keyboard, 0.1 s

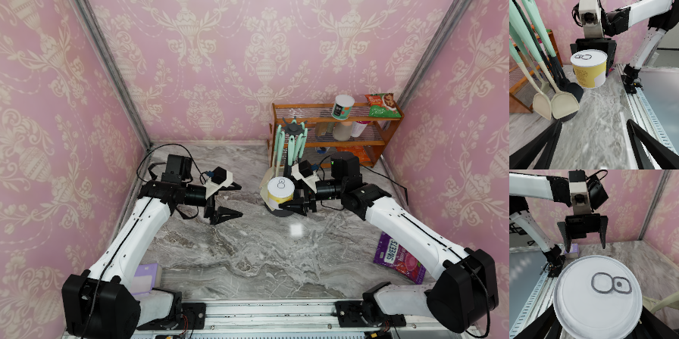R 85 579 382, -97 25 3, 5 6 100, 73. L -44 582 365, 95 31 7, 8 -2 -100, 89. Camera 857, 1 77 63, 100 -1 0

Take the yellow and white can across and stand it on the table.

R> a5 f5 q1 x11 L> x1
